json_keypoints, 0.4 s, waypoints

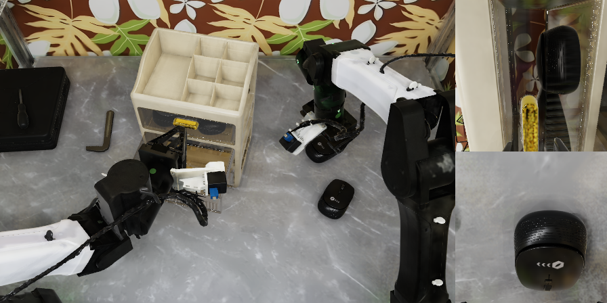R 406 -222 74, 6 -21 -98, 87 49 -6, 73. L 307 89 208, 94 -32 -8, -7 3 -100, 26. Camera -125 4 779, 57 0 -82, 0 -100 0
{"right": {"points": [399.4, -196.7, 190.7, 365.8, -244.8, 76.2, 446.7, -199.2, 71.0]}, "left": {"points": [194.0, 127.9, 217.9, 305.5, 90.1, 185.4, 308.9, 88.6, 230.9]}}

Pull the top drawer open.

{"right": {"points": [397.6, -192.0, 208.1, 368.7, -238.5, 91.5, 450.0, -192.2, 90.4]}, "left": {"points": [194.0, 127.7, 218.1, 305.5, 90.1, 185.1, 309.0, 88.6, 231.5]}}
